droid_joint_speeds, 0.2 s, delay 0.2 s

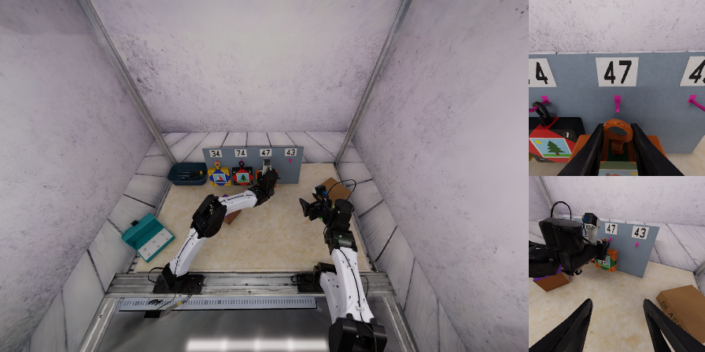R joints -9 41 31 -10 -34 -10, 286 -259 253, 87 41 -27, 42 -91 -1, 64. L joints -47 138 108 17 -49 -11, 529 -77 195, 99 4 -14, 4 -100 0, 33. Camera -142 -67 893, 66 0 -75, 0 -100 0

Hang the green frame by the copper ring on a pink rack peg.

[0.00, 0.00, 0.00, 0.00, 0.00, 0.00, 0.25, 0.04, 0.07, 0.15, -0.04, 0.03, 0.00, 1.00]
